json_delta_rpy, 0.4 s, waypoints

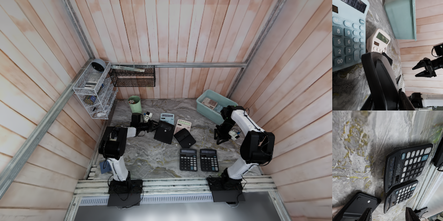R 231 -284 134, -29 26 -92, -95 2 31, 38. L 375 103 110, 23 -93 -28, -13 -31 94, 27. Camera -120 66 893, 63 -2 -78, -3 -100 0

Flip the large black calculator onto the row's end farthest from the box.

{"right": {"position": {"x": 11.7, "y": 5.7, "z": 11.3}, "rotation": {"roll": 1.5, "pitch": -3.4, "yaw": 2.9}, "grip": 0.45}, "left": {"position": {"x": -1.4, "y": -3.6, "z": 12.6}, "rotation": {"roll": 6.5, "pitch": -3.8, "yaw": 0.4}, "grip": 0.00}}
